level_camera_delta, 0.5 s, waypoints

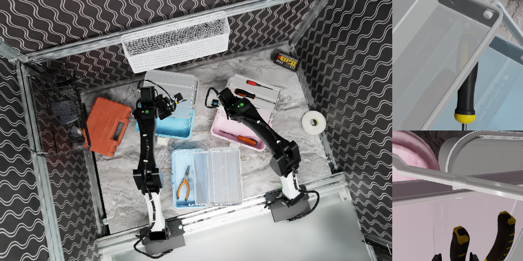R 197 1147 310, 21 92 33, 25 -38 89, 22. L -119 1144 328, 43 80 42, 45 21 -87, 16. Camera 1246, 0 98 17, 100 0 0

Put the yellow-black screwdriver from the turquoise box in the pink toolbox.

R505505500498500499501 L499511501499499500499
